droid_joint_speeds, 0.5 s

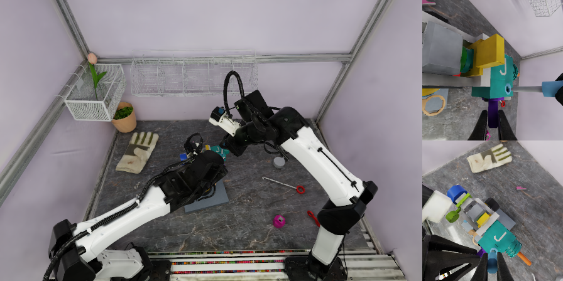R joints 42 105 126 -72 -11 -12, 315 15 339, 32 55 -77, 84 -54 -3, 12. L joints -54 73 65 -28 -22 -74, 275 29 273, 72 -40 -56, 18 -68 72, 10. Camera -110 67 878, 63 -2 -77, -2 -100 0

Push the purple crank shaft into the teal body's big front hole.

[-0.01, -0.09, -0.24, 0.16, -0.01, 0.01, 1.00, 0.00, 0.00, 0.00, 0.00, 0.00, 0.00, 1.00]
